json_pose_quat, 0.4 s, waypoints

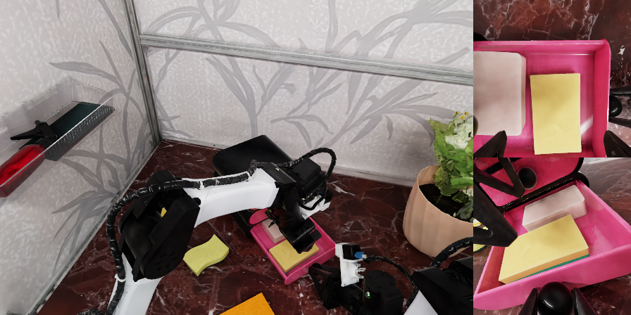R 324 -61 34, 64 69 -34, 59 -72 -36, 31. L 371 8 100, 25 -25 -93, -69 -72 1, 86. Camera -110 29 760, 72 20 -66, 27 -96 0
{"right": {"position": [0.324, -0.061, 0.034], "rotation": [0.328, -0.800, -0.176, -0.471], "gripper": 0.031}, "left": {"position": [0.371, 0.008, 0.100], "rotation": [0.070, 0.912, -0.368, 0.166], "gripper": 0.086}}

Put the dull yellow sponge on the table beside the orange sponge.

{"right": {"position": [0.325, -0.062, 0.034], "rotation": [0.325, -0.802, -0.173, -0.470], "gripper": 0.000}, "left": {"position": [0.371, 0.008, 0.060], "rotation": [0.075, 0.898, -0.403, 0.163], "gripper": 0.082}}
